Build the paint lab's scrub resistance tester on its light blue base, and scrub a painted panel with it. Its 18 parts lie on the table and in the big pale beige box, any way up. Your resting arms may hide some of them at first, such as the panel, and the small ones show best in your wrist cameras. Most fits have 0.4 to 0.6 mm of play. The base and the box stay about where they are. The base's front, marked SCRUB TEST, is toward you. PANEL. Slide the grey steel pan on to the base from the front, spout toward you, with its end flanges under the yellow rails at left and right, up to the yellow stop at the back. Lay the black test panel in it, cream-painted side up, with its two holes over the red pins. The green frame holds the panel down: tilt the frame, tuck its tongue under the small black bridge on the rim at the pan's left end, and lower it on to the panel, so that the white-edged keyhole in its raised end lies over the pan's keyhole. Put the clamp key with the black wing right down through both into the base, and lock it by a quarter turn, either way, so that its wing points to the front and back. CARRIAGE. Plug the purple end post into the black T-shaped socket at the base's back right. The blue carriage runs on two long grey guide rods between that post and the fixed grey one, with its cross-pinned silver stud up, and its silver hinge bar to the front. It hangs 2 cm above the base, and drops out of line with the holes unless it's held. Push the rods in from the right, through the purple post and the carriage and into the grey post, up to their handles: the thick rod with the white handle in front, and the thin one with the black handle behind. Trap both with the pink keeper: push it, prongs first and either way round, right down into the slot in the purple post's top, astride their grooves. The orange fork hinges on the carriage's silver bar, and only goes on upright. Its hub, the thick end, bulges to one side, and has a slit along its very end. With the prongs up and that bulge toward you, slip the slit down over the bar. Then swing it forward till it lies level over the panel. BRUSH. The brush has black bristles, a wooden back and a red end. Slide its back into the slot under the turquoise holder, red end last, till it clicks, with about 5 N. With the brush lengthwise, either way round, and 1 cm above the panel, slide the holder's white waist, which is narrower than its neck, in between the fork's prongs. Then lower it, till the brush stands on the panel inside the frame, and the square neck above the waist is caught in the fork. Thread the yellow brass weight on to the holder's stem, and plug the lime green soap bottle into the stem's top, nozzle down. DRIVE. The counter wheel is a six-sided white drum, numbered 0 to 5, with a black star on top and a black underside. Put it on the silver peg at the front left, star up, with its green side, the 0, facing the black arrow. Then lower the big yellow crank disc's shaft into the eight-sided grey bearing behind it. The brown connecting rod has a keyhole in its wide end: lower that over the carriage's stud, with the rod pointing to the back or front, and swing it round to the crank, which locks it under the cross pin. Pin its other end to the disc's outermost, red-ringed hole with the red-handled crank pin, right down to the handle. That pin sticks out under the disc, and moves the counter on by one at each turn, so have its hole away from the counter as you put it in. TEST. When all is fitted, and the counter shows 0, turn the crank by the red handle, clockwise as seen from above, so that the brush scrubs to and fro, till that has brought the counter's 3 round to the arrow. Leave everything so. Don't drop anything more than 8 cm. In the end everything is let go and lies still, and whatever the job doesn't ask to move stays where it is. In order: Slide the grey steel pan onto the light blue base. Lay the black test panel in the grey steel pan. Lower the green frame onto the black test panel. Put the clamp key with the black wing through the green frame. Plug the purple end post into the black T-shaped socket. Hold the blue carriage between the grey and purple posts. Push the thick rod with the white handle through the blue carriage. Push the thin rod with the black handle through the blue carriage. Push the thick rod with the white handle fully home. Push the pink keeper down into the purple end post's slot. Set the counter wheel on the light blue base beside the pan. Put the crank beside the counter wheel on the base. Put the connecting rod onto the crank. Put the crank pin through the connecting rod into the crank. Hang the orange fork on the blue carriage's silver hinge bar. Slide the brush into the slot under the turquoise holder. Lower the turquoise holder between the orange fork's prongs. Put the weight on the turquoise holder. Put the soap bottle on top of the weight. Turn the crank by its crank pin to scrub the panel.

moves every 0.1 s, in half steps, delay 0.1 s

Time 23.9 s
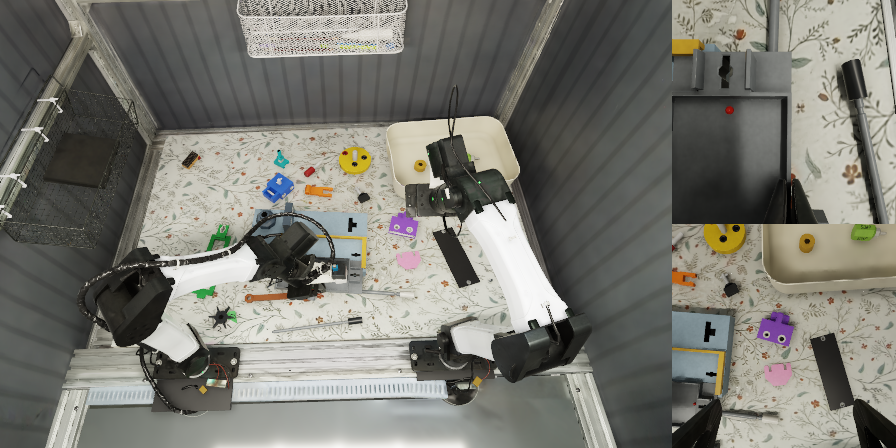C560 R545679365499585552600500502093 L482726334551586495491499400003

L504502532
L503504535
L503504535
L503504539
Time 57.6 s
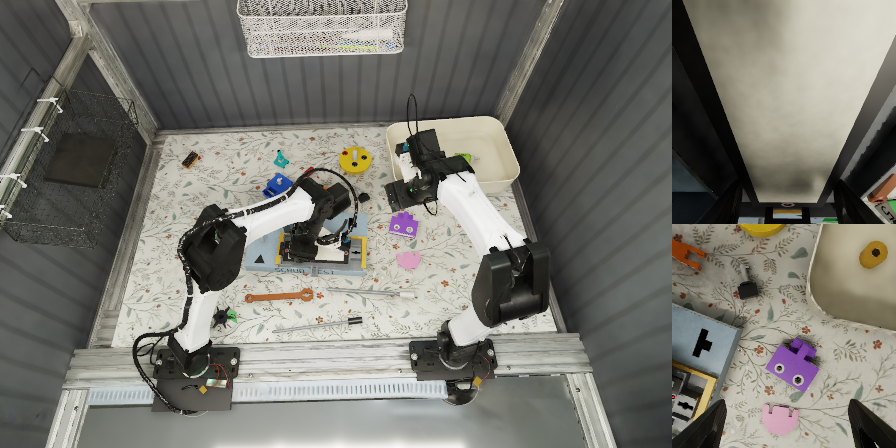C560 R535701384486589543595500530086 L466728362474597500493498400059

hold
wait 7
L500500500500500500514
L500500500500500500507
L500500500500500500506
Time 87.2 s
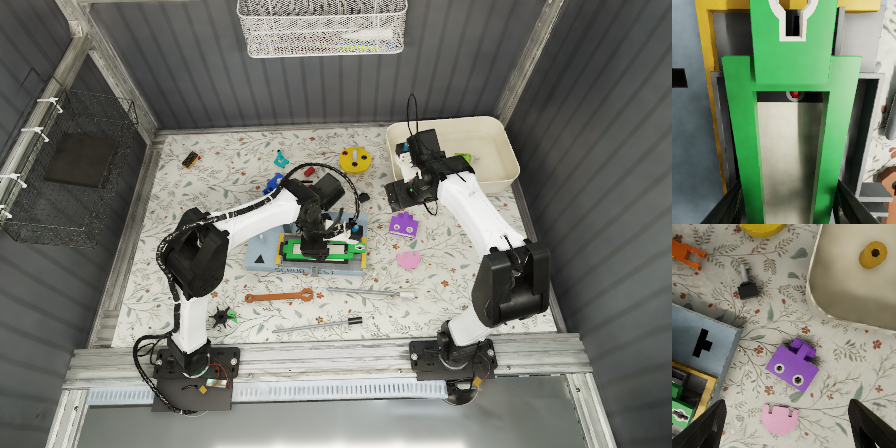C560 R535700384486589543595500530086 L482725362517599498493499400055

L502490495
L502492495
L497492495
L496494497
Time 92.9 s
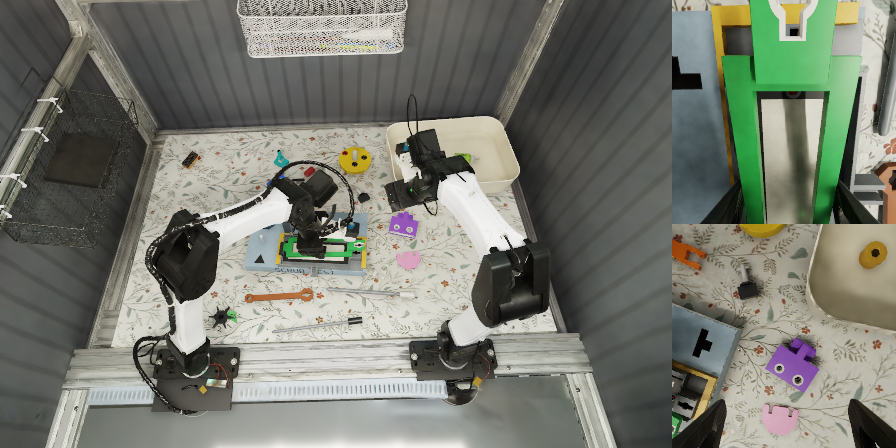C560 R535700384486589543595500530086 L481723362524597497490500400055

L519502492
L525500491497498499490
L529498491496498497490
L534494491497498495490
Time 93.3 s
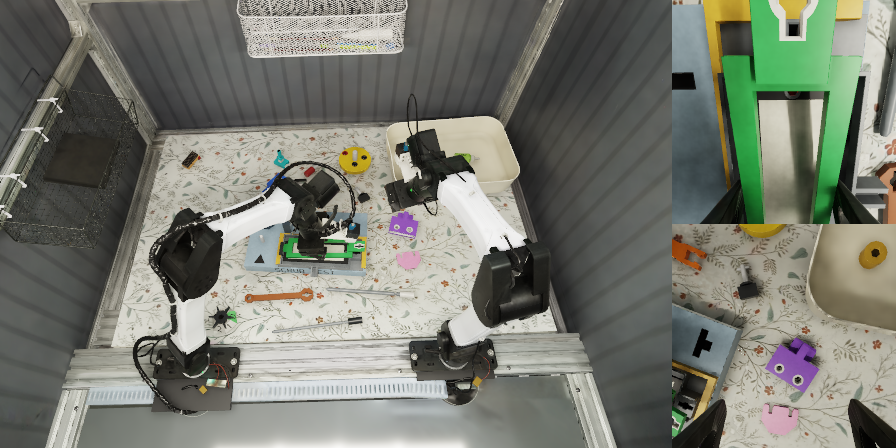C560 R535700384486589543595500530086 L481724362522598497490499401055

L534492491496498493490
L534492491498500492490
L532490492498500492490
L532490492498500492490
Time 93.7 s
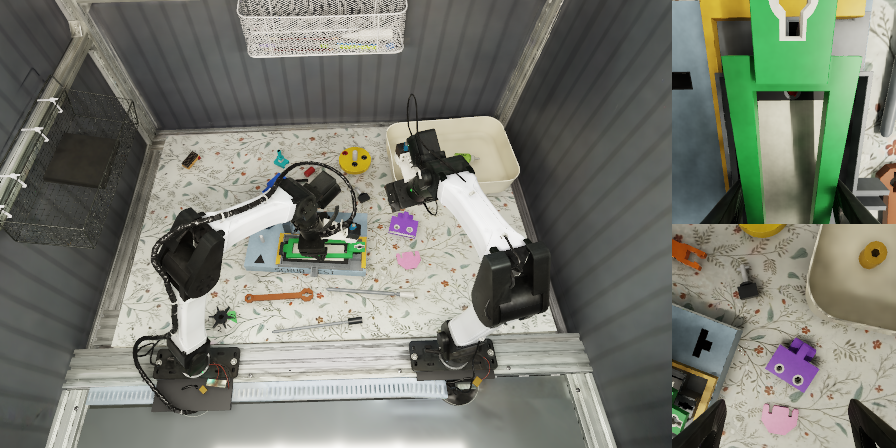C560 R535700384486589543595500530086 L482724362521598497490499400055

L533490494498500492490
L533490494498500492490
L529492496500498491490
L528492497502500490490
L525492500502500490490
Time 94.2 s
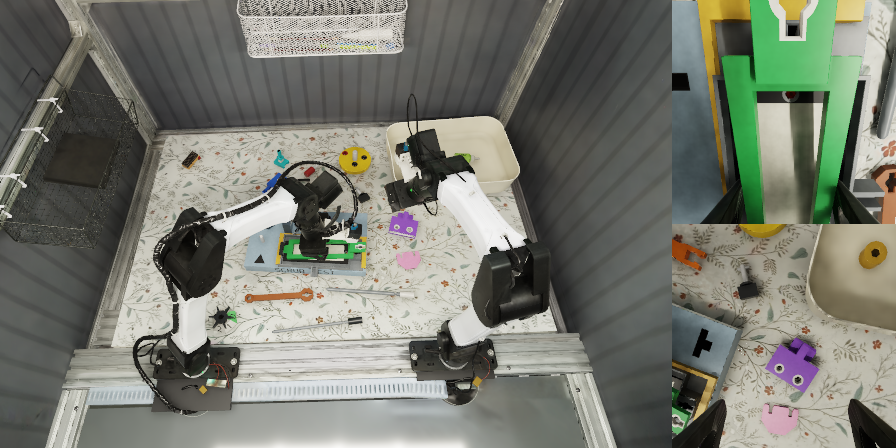C560 R535700384486589543595500530086 L482724361520598495492497400055

L521492505502500492490
L515492508502500492490
L510496506502502495490
L506498503
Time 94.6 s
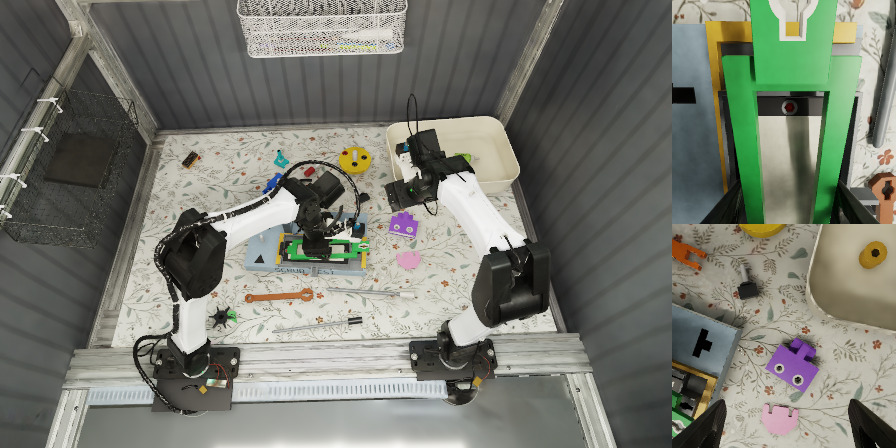C560 R535700384486589543595500530086 L485723361523597496492498400055

hold
hold
hold
L497504499
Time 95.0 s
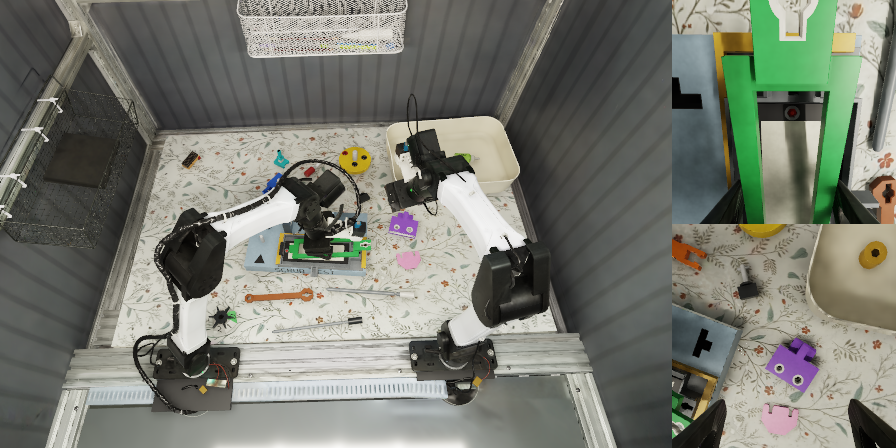C560 R535700384486589543595500530086 L485722361525597496492498400055

L497504499
hold
hold
hold
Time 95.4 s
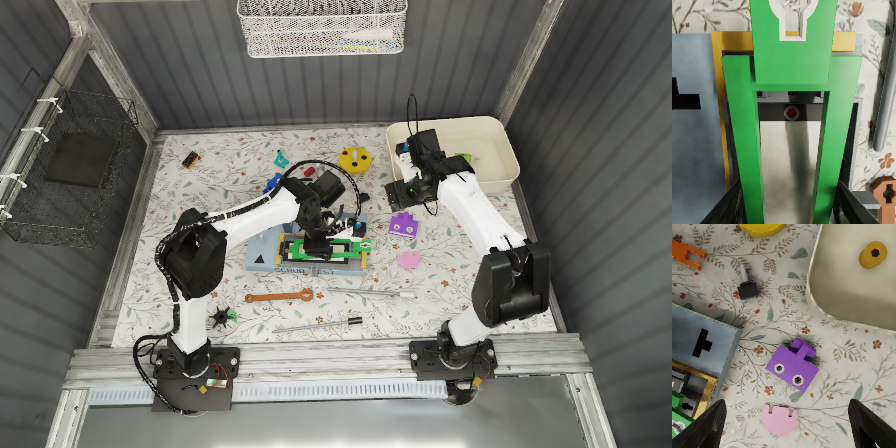C560 R535700384486589543595500530086 L485723361524597496491498400055

L492502498501500502490
L486504499500500504490
L480506497501500506490
L477508494500500509490
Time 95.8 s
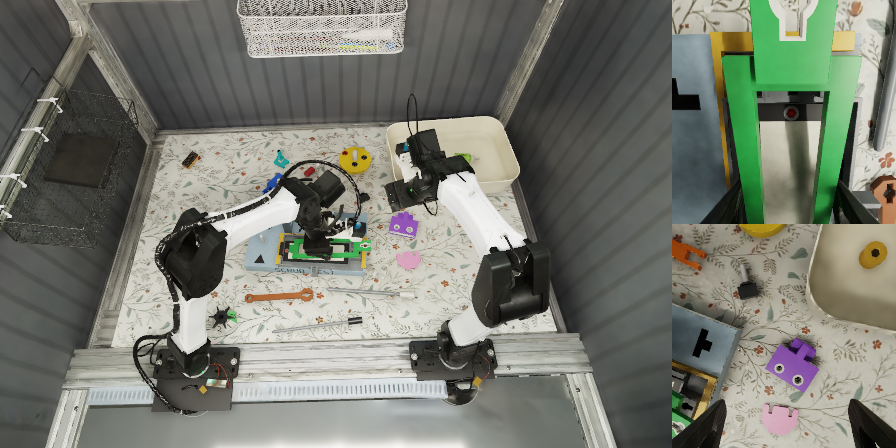C560 R535700384486589543595500530086 L485723361524597496491498400055

L471510493501500511490
L471510493501498511490
L474508494501498511490
L477504494502498508490
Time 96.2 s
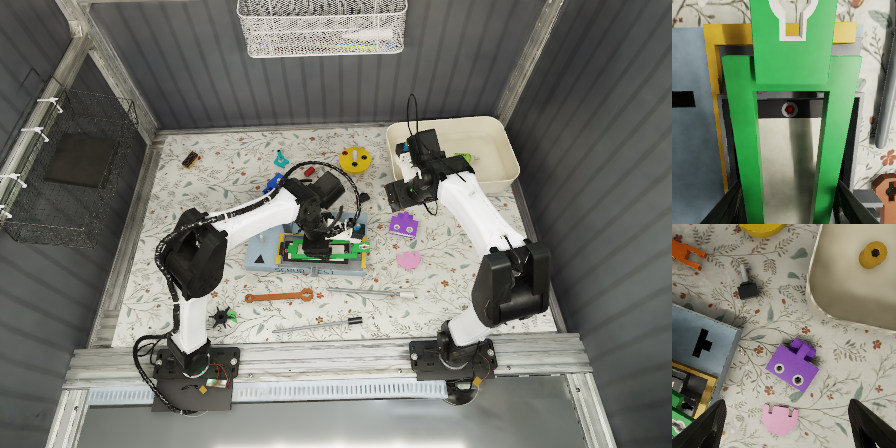C560 R535700384486589543595500530086 L485723361523597496490498401055

L478504493499498507490
L478502493499498507490
L480502492499498507490
L480502492501498506490
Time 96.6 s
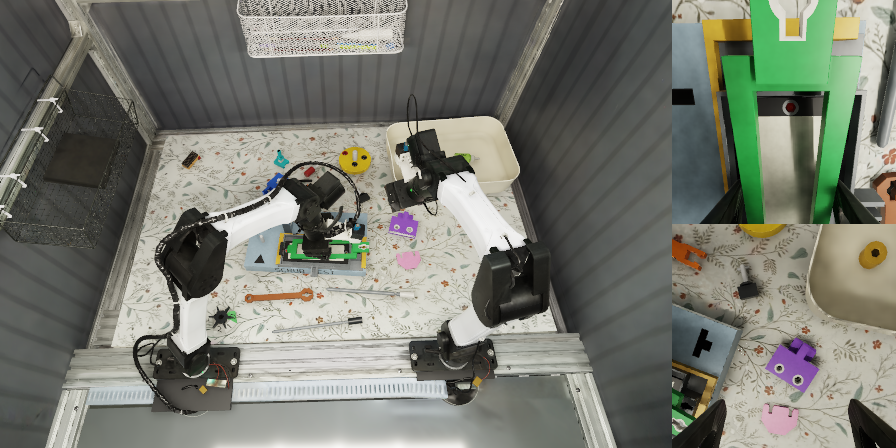C560 R535700384486589543595500530086 L484724361522598496490499400055

L484502495
L491500496
hold
hold
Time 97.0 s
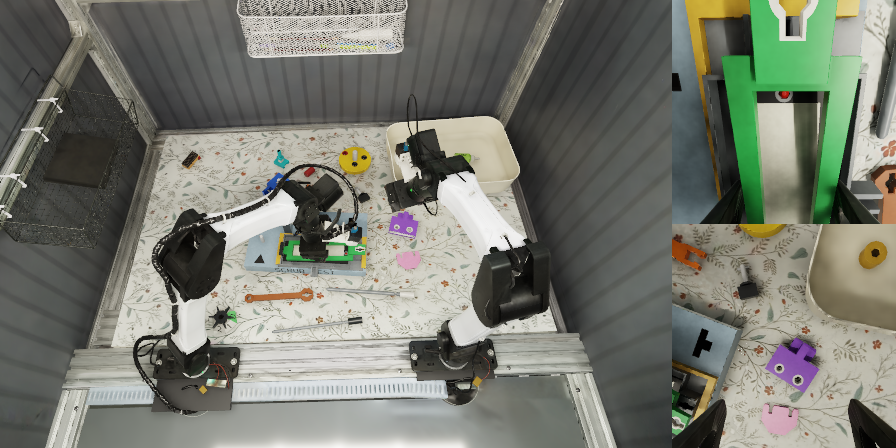C560 R535700384486589543595500530086 L482724360519598497491498400055

hold
L501496502
L501496502
L501496502
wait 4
L503496501
L503496501
hold
hold
hold
L501498502499500498490
L501496502
L496496502
L495496503496500497490
L492496502
L489498501
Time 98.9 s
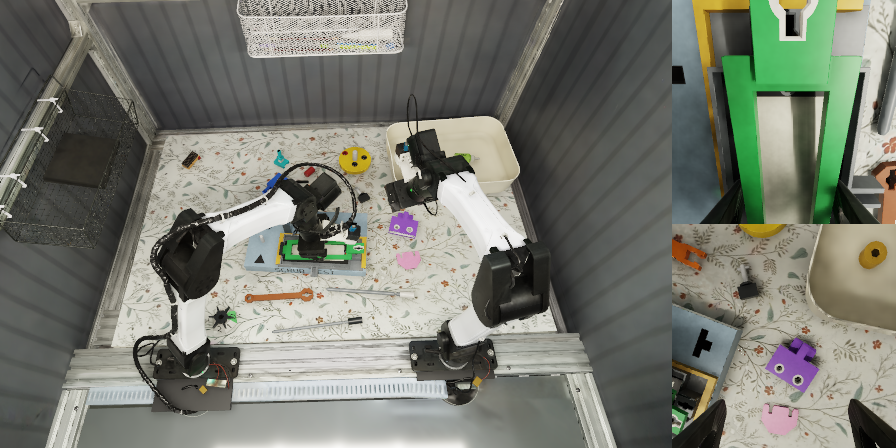C560 R535700384486589543595500530086 L481724361519598497492498400055

L488498499
L487498498
L487500498
L490502498
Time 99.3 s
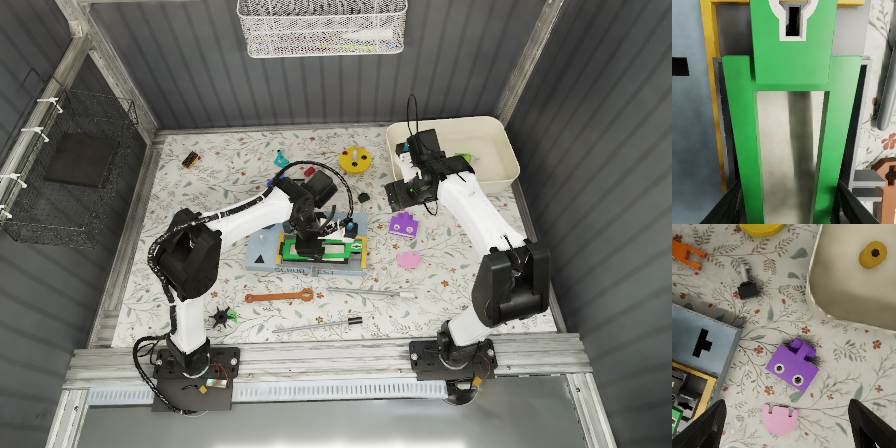C560 R535700384486589543595500530086 L479724361521598496493497400055

L492502498
L495502498
L495502498
L495502498
L495502498
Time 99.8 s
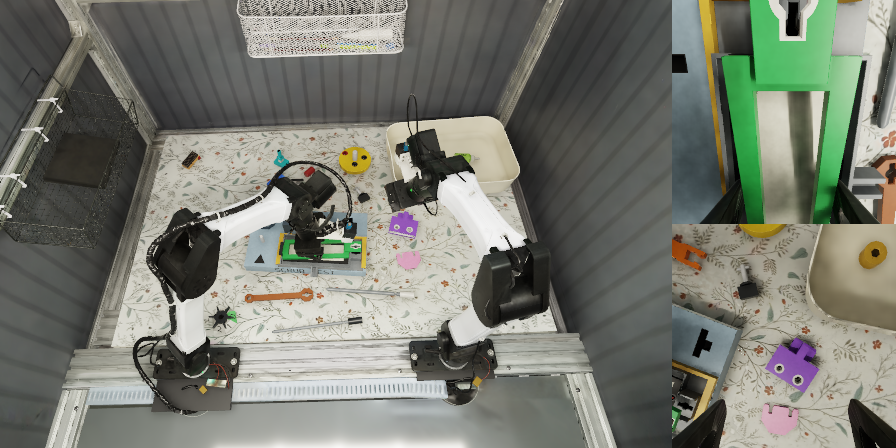C560 R535700384486589543595500530086 L479724361521598495492497400055

L496500500
hold
hold
hold
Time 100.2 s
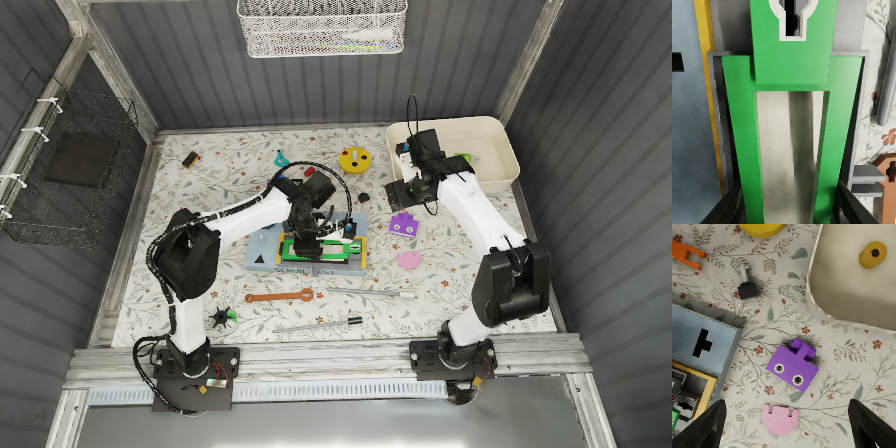C560 R535700384486589543595500530086 L479724361521598495491497400055

L498506501501500506490
L500512500501500511490
L500518500501500515490
L502522499500500518490
L499528503501498522490
L500532504501496522490
L498528505500496518490
